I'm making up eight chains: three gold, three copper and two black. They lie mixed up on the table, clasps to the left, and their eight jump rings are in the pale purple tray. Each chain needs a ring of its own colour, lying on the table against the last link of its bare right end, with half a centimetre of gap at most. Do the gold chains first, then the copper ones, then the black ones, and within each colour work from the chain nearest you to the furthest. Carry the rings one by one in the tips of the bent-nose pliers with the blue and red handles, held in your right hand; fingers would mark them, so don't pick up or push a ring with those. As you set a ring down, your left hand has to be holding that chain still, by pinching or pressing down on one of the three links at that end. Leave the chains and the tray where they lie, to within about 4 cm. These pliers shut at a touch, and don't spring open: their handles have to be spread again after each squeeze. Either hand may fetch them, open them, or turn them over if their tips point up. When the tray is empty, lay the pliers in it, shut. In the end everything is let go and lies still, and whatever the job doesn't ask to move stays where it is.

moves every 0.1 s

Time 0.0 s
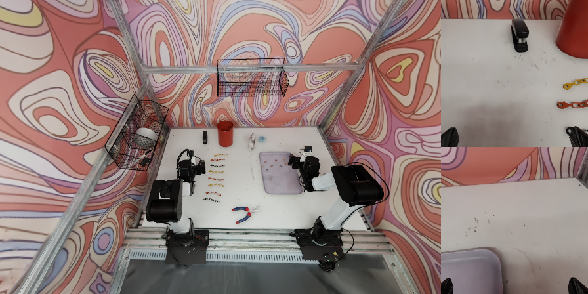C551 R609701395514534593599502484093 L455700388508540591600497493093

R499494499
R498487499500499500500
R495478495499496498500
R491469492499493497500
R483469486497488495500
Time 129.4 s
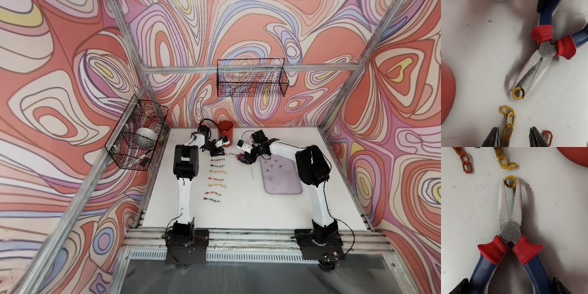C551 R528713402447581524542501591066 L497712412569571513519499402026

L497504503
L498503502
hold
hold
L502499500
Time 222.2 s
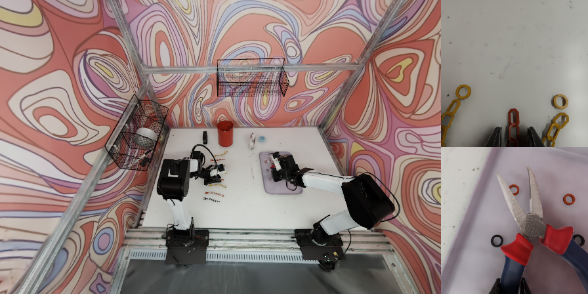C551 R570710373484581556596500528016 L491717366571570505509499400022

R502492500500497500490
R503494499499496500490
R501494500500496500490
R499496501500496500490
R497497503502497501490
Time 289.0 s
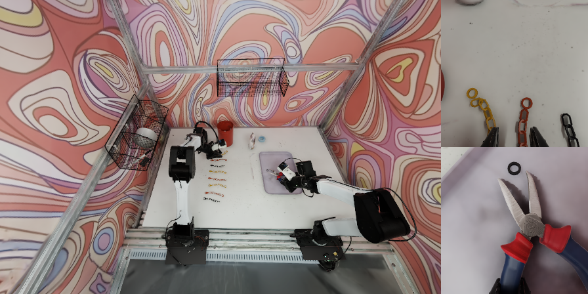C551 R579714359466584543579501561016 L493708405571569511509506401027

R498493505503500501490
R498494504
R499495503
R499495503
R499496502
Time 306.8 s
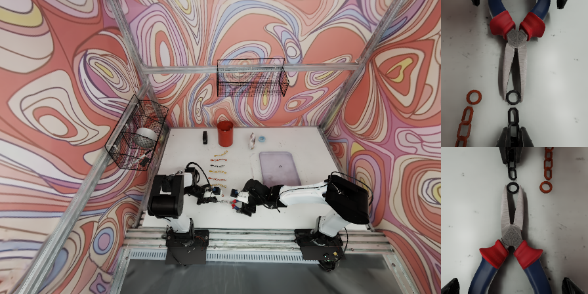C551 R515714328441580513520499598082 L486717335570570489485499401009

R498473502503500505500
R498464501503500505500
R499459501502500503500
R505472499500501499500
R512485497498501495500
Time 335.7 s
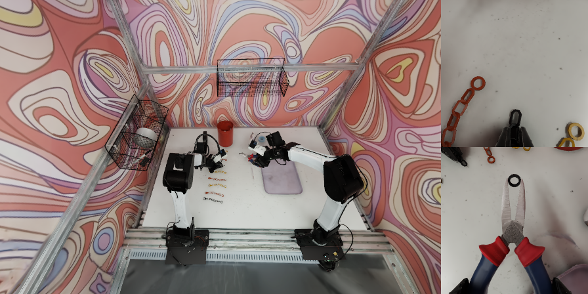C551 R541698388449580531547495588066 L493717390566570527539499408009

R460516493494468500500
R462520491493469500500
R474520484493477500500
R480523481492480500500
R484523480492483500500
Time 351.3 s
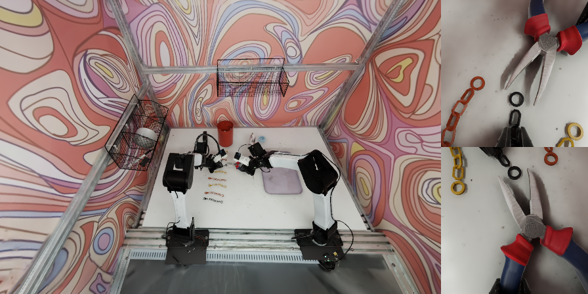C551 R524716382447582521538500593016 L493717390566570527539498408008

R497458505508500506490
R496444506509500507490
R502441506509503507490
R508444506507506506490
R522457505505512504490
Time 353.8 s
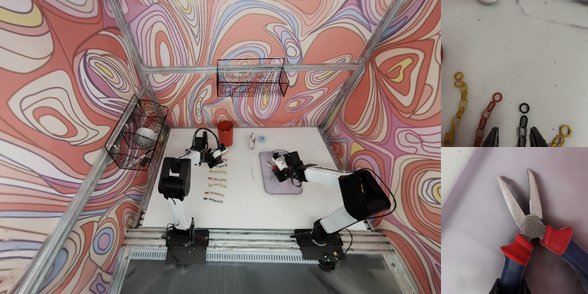C551 R574715373476586545589501545016 L493703392566567533539506408030

R502492516508504502490 L495473492498505503513
R502490514507504501490 L490471484496509506519
R502490513507504501490 L486472476494513509513
R501490512506504501490 L482479469492515511520
R501490512506504501490 L481488466491516512514
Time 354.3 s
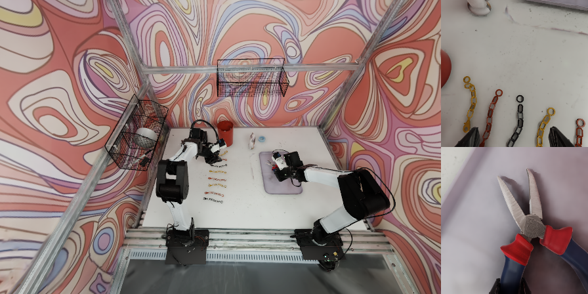C551 R574714374477585547590501543016 L490691389564573525528508404061

R501491510506503501490 L484497466491514510507
R501493508505502501490 L485501468491512509505
R500494505503501501490 L486502473492511508505
R500496502 L487500478494510507500
R500497501 L490501484495508505500
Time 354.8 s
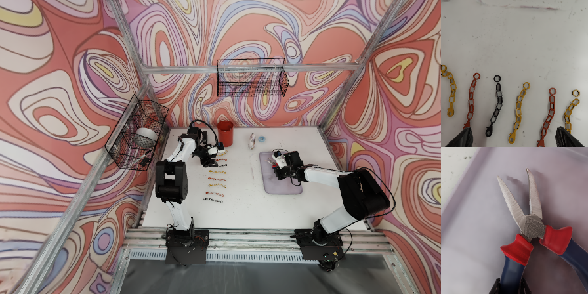C551 R574713376477583551591500542016 L486689381559580511514504401069

R500497500 L491503485495506505500
R500497500 L492504486495506504500
R500497500 L492504487495505504500
R500498500 L493503489495504503500
L493504490495504503500
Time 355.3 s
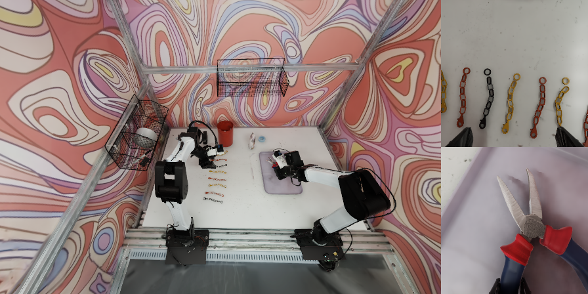C551 R574713377477583551591500541016 L484689378556583506507503400069

L493504491495504503500
L494504493496503502500
L496505494496502502500
L497506495496501501500
L497506496496500501500
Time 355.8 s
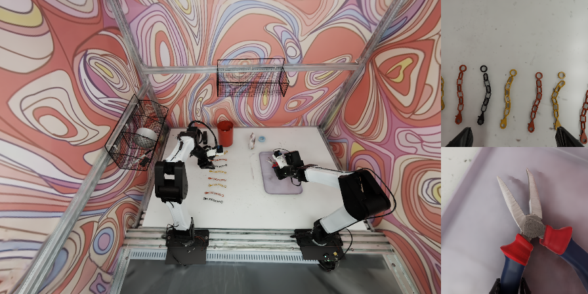C551 R574712377477583551591500541016 L483688377554584505505503400069

L498505496496500500500
L498505496496500500500
L498505497496500500500
L499505498497500500500
L500504499
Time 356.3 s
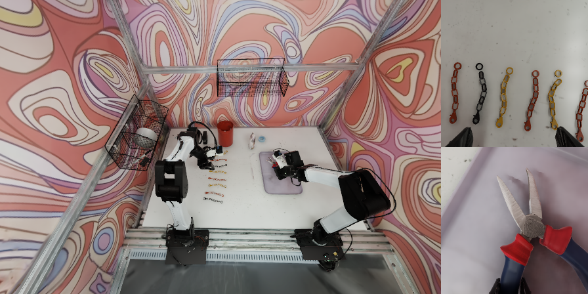C551 R574712377477583551591500541016 L483689376554584502505500400069

hold
hold
hold
R501503500500500500504
R501506500
R501508500499500499500
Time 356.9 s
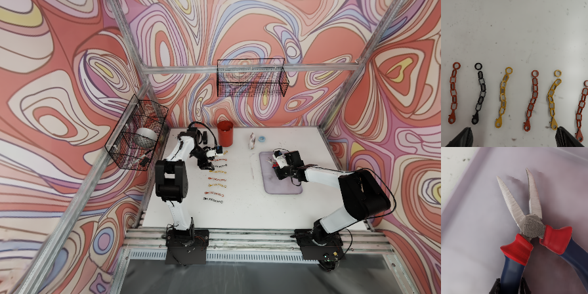C551 R574713376477583551591500541016 L483690376554584502505499400069

R500509500
R500510500
R499510500
R499510500
R499510499
R499510499
R499511499
R499510499
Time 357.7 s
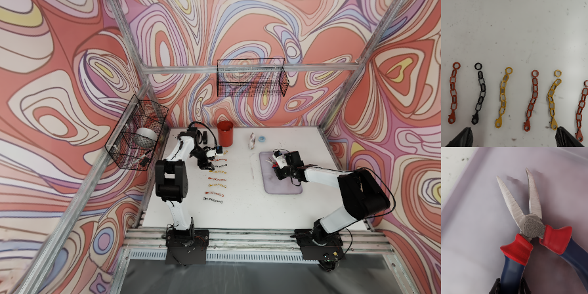C551 R574714377477583551591500541016 L483690376554584502505499400069

R500509499
R500504500
hold
R499500501501500500520
R500500500500500500520
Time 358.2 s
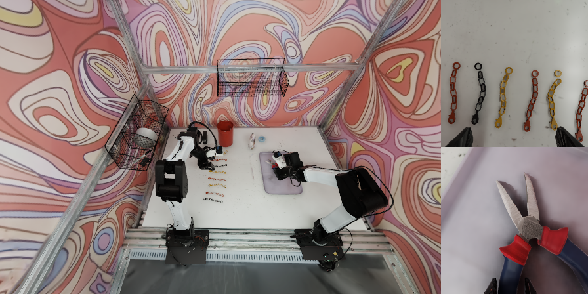C551 R574715377477583552591500541028 L483690376554584502505499400069

R501501499500500500513
R502504496
R501504495
R501504495
R500488499501500500507
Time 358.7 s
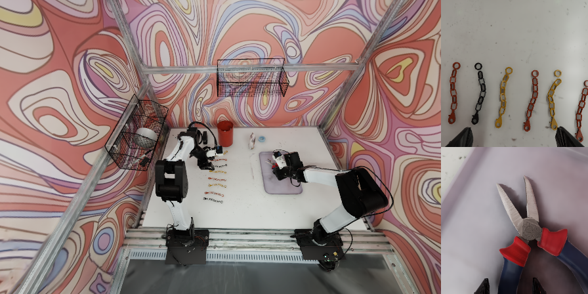C551 R574715377477582552591500541036 L483690376554584502505499400069

R499473502505500501507
R499463503505500501521
R499457504505500502518
R502469506502495500540
R506483506499490499534
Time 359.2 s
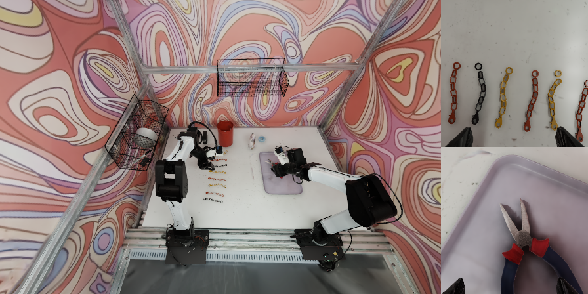C551 R575704379476579556591498542082 L483690376554584502505499400069

R509494504497486499518
R507498503496484499500
R503500503495481500500
R501499503496480501500
R500498503497481501500
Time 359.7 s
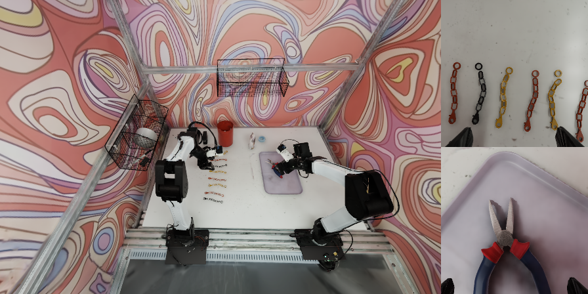C551 R580704382470582549583497556091 L483690376554584502505499400069

R500498502497481502500
R495501498497487502500
R493503496498493503500
R492508494498496503500
R493513494498498503500
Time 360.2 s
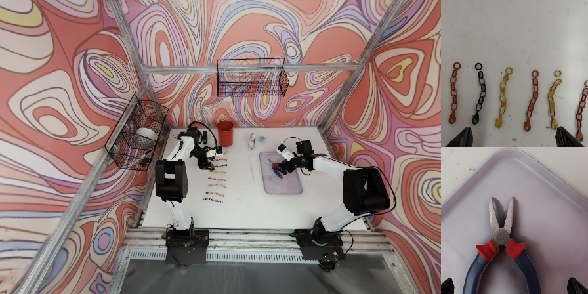C551 R581706383466583545577497563091 L483690376554584502505499400069

R494518496498498503500
R494518497499498503500
R493515499500498503500
R493511500500498503500
R493508501501498503500
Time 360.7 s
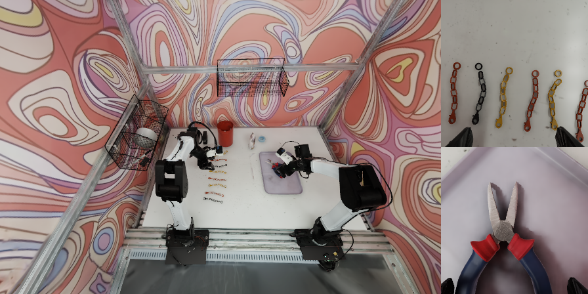C551 R581712382466583544577498564091 L483690376554584502505499400069

R493506501500498503500
R494507499500498503500
R494508499500498503500
R494509498499498502500
R495507498499498502500
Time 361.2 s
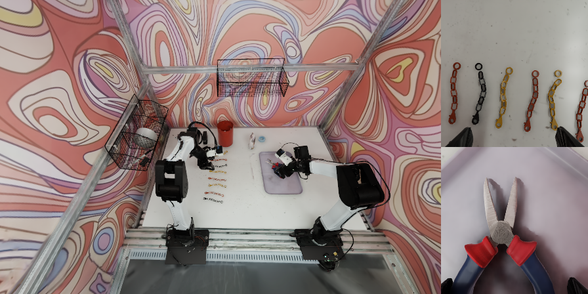C551 R581715382466583544577498564091 L483690376554584502505499400069

R495504498499498502500
R495502498500498503500
R495501498499498503500
R495501498499498502500
R495501498499498502500
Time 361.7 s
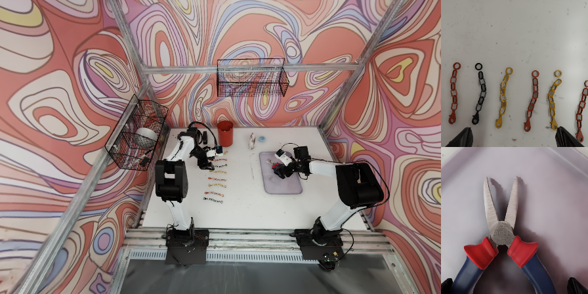C551 R581715382465583544577498564091 L483690376554584502505499400069

R495501498
R496501498
R497500499
R498500499
hold
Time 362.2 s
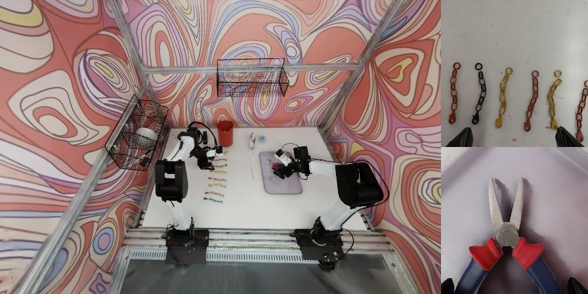C551 R580716382463582543576500565091 L483690376554584502505499400069

hold
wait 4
R500500500500500500494
R500499500500500500494
R500499500500500500489
R500498500500500500489
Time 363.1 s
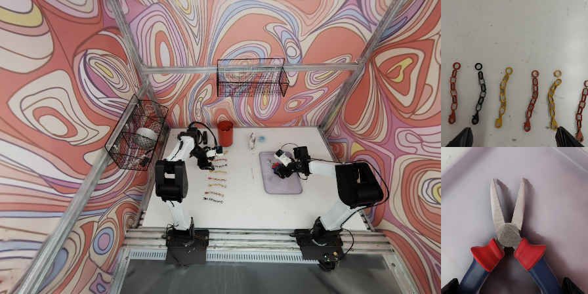C551 R580716382463582543576500565082 L483690376554584502505499400069

R500498500500500500489
R500498500500500500489
R500498500500500500489
R500498500500500500489
R500498500500501500489
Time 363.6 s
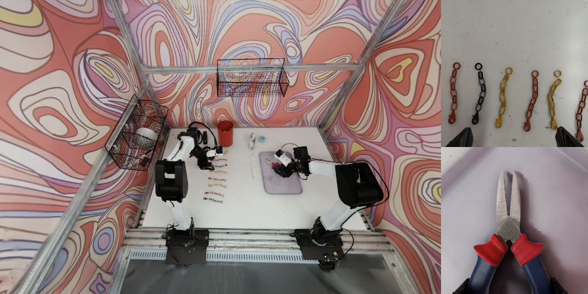C551 R580716381463583543576500565060 L483690376554584502505499400069

R500498501500500500489
R500498501500501500489
R501498501500501500492
R501498501500501500494
R501498501501500500494
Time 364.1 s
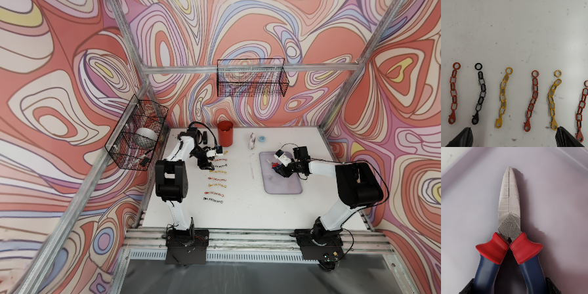C551 R580716381463583543576500565054 L483690376554584502505499400069

R501498501500500500504
R501498501
R501498501
R501498502
R501498502
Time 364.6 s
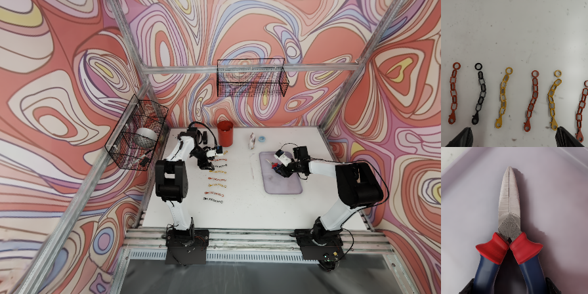C551 R580716381463583542576501565054 L483690376554584502505499400069

R500498502
R500498502
R500499502
R500498502
R500498502
R500498502
R500498502
R500499502
R500499502501500500527
R500498502501500500527
R500499501501500500516
hold
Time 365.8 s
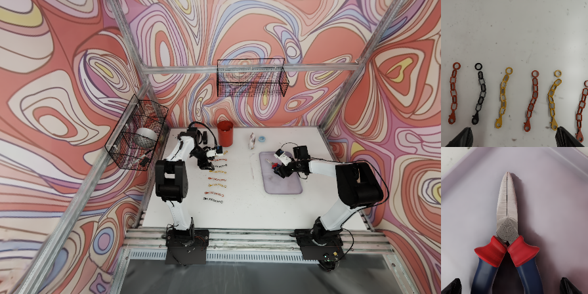C551 R580715382463583543576500565079 L483690376554584502505499400069

hold
R500502498
R500496498
R501491497
R501480497
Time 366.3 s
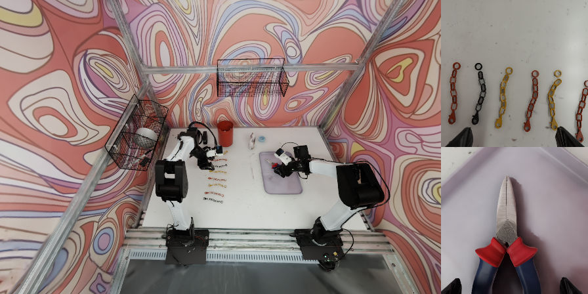C551 R580713382463582544576499565079 L483690376554584502505499400069

R502472496
R503462494
R505457490
R508461484496500500500
R511467480494500499500
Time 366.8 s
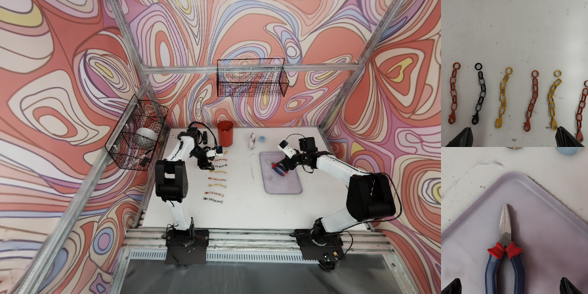C551 R581695383463579548576496565079 L483690376554584502505499400069

R512480476493500499500
R512489475492499499500
R508498480493499500500
R504502486494498500500
R500503492496498500500
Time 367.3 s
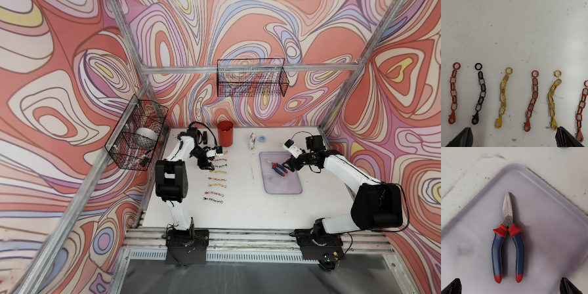C551 R584690377464581545576498564079 L483690376554584502505499400069

R500502494497498500500
R500501496
R500501496
R500501498
hold
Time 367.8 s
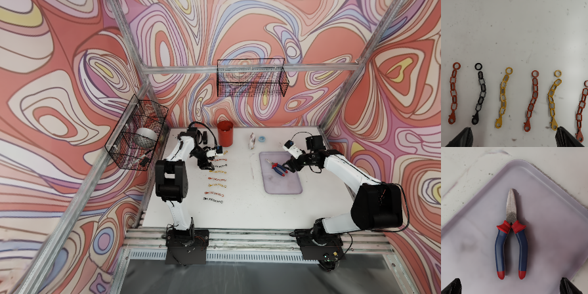C551 R584690376463582543576499566079 L483690376554584502505499400069

hold
hold
hold
hold
hold
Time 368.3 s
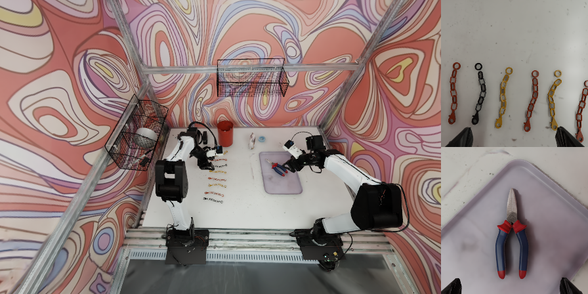C551 R584690376463582543575500566079 L483690376554584502505499400069

hold
hold
hold
hold
hold
